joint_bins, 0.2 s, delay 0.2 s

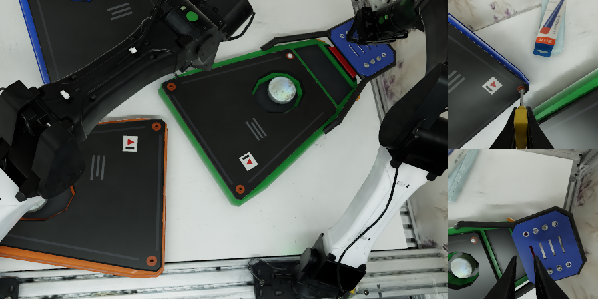R joints -20 128 120 -64 -11 -28, 484 -448 128, 36 8 -93, 17 -98 -2, 28. L joints -47 149 147 -65 -26 -27, 450 -74 106, 58 3 -81, -20 -96 -18, 12. Camera -11 -5 735, 35 -20 -92, -7 -98 19

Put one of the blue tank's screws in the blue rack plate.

151 111 94 165 132 145 73 131 107 96 143 144 143 0
